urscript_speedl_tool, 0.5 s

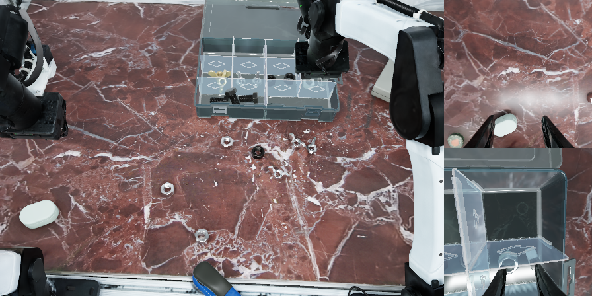R 205 667 601, 10 95 30, 99 -9 -6, 29. L -291 566 386, 2 96 28, 100 0 -5, 49. Camera 708, 0 85 53, 100 0 0

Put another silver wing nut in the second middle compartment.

speedl(in_tool([0.008, 0.001, -0.100, 0.02, -0.02, -0.05]), a=5) # right
rq_move(175) # right
speedl(in_tool([0.000, 0.000, 0.000, 0.00, 0.00, 0.00]), a=5) # left
rq_move(121) # left
